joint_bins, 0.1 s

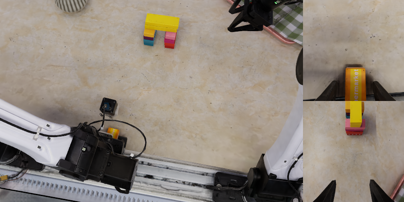R joints 4 118 103 -75 -34 -88, 398 -196 142, 1 55 -84, 100 0 1, 52. L joints -94 93 41 -38 -32 -90, 71 62 17, 53 -6 -84, -9 -100 1, 53. Camera -111 -66 717, 40 6 -92, 17 -99 1

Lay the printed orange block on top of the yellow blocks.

128 128 128 128 128 128 153 128 128 128 128 128 128 154
